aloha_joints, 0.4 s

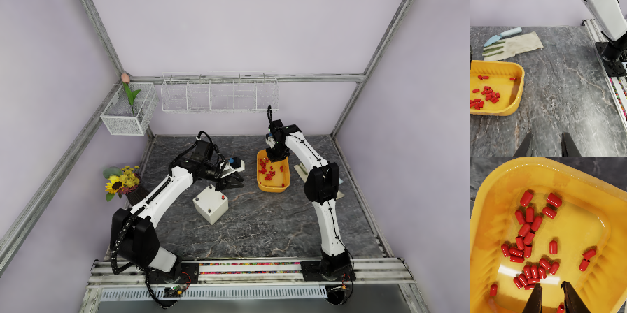R joints 18 137 133 -76 1 1, 482 -146 92, 17 6 -98, 28 -96 -1, 21. L joints -24 86 74 -43 54 50, 267 37 235, -4 -87 -49, -100 4 1, 22. Camera -124 60 877, 63 -1 -78, -2 -100 0
[-0.416, 1.509, 1.289, -0.756, 0.951, 0.878, 0.24, 0.322, 2.391, 2.319, -1.319, 0.009, 0.020, 0.23]

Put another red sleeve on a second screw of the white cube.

[-0.416, 1.509, 1.289, -0.756, 0.951, 0.878, 0.24, 0.317, 2.371, 2.127, -1.140, 0.010, 0.032, 0.23]
